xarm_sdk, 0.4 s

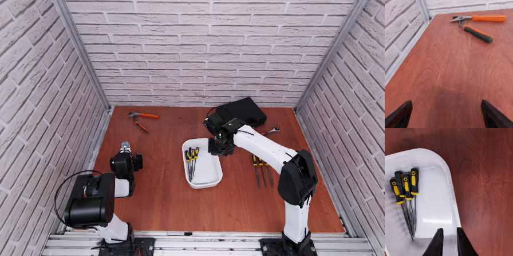R 360 -50 121, 26 6 -96, -5 -100 -7, 15. L 371 373 55, 83 30 -47, 24 -95 -19, 85. Camera -118 66 886, 63 0 -78, 0 -100 1
right.set_servo_cartesian([359.6, -49.8, 121.3, -175.6, -14.8, -3.9])
right.set_gripper_position(154)
left.set_servo_cartesian([370.9, 373.3, 55.3, -158.0, -59.2, -5.0])
left.set_gripper_position(850)

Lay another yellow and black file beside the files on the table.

right.set_servo_cartesian([362.7, -2.5, 114.4, -177.6, -13.6, -6.6])
right.set_gripper_position(148)
left.set_servo_cartesian([370.9, 373.4, 55.5, -158.0, -59.3, -4.9])
